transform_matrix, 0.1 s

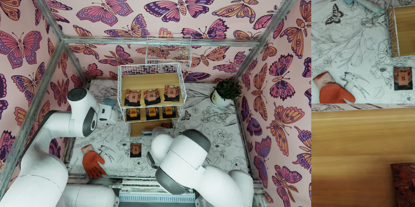R 410 6 34, 50 8 -86, 9 -99 -4, 78. L 338 302 318, 2 0 -100, -1 -100 0, 78. Camera 0 20 1133, 49 0 -87, 2 -100 1
right matrix: 0.861 0.093 0.500 0.410 0.062 -0.995 0.078 0.006 0.505 -0.036 -0.862 0.034; gripper: 0.078
left matrix: 1.000 -0.010 0.023 0.338 -0.010 -1.000 -0.004 0.302 0.023 0.004 -1.000 0.318; gripper: 0.078

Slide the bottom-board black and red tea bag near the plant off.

right matrix: 0.863 0.085 0.498 0.403 0.045 -0.995 0.090 0.008 0.503 -0.056 -0.862 0.025
